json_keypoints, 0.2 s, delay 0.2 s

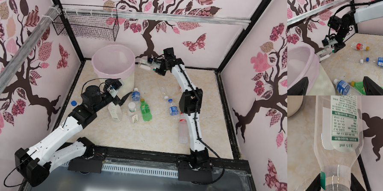R 585 -59 139, 48 44 -76, 88 -27 40, 39. L 280 114 315, 77 -61 -16, -63 -71 -32, 84. Camera -156 -14 935, 54 3 -84, 9 -100 2
{"right": {"points": [526.8, -111.7, 230.0, 558.8, -51.0, 127.3, 610.2, -66.7, 150.8]}, "left": {"points": [187.0, 187.6, 333.7, 247.1, 77.2, 297.9, 312.4, 150.7, 331.4]}}

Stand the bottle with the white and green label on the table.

{"right": {"points": [465.5, -119.3, 311.0, 506.1, -61.5, 213.6, 522.1, -73.3, 215.2]}, "left": {"points": [214.0, 203.9, 320.0, 248.7, 80.8, 292.0, 308.9, 125.6, 364.8]}}
